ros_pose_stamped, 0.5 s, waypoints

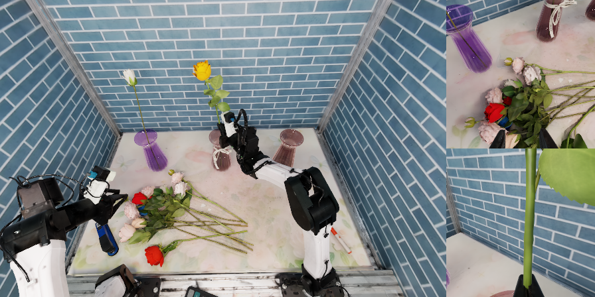R 541 -15 257, 83 55 -2, 55 -83 3, 2. L 221 295 286, 68 -40 -62, -51 -86 -1, 30. Camera -60 -25 846, 63 0 -78, -2 -100 -2
right_pose: {position: {x: 0.5406, y: -0.0146, z: 0.2568}, orientation: {x: -0.682, y: -0.216, z: -0.672, w: 0.191}}
right_gripper: {position: 0.0019}
left_pose: {position: {x: 0.2212, y: 0.2954, z: 0.2863}, orientation: {x: 0.867, y: -0.237, z: 0.423, w: 0.113}}
left_gripper: {position: 0.0295}

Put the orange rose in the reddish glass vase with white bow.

right_pose: {position: {x: 0.5402, y: -0.0201, z: 0.2574}, orientation: {x: -0.674, y: -0.202, z: -0.685, w: 0.190}}
right_gripper: {position: 0.0000}
left_pose: {position: {x: 0.2211, y: 0.2949, z: 0.2870}, orientation: {x: 0.869, y: -0.236, z: 0.420, w: 0.115}}
left_gripper: {position: 0.0300}
